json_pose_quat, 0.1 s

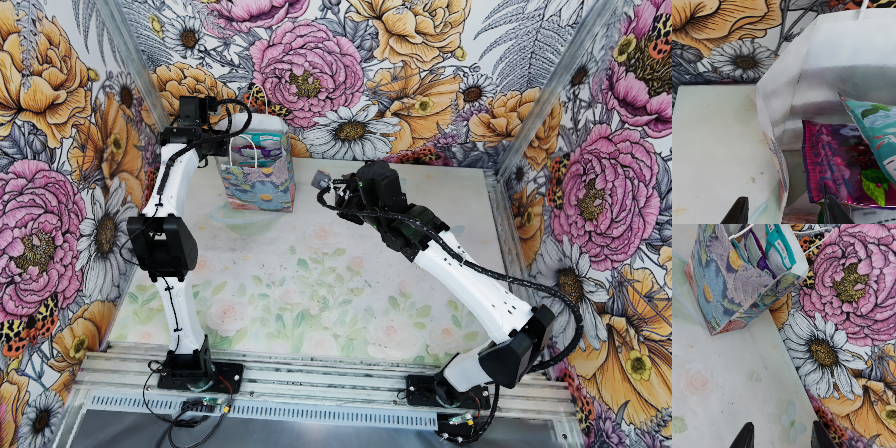R 347 -17 360, 77 46 -44, 62 -41 67, 31. L 567 335 248, 70 0 -72, -1 -100 -1, 42. Camera -174 -12 980, 56 1 -83, 5 -100 3
{"right": {"position": [0.347, -0.017, 0.360], "rotation": [0.079, 0.657, 0.537, 0.523], "gripper": 0.031}, "left": {"position": [0.567, 0.335, 0.248], "rotation": [0.005, -0.926, 0.007, -0.377], "gripper": 0.042}}

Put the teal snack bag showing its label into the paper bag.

{"right": {"rotation": [0.080, 0.657, 0.538, 0.522], "gripper": 0.032}, "left": {"position": [0.556, 0.337, 0.259], "rotation": [0.007, -0.922, 0.008, -0.386]}}
